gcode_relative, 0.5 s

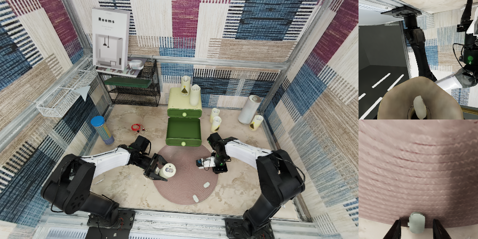R 259 -183 21, 0 0 -100, 100 8 0, 38. L 161 65 164, -33 -94 -7, 93 -34 13, 52. Camera -99 6 817, 66 3 -75, 7 -100 1

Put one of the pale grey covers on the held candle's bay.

T1 G91 G1 X0.6 Y0.3 Z-0.9 A0.1 B-0.1 C0.0 S38.4
T2 G91 G1 X0.0 Y0.0 Z0.0 A0.0 B0.0 C0.0 S10.9
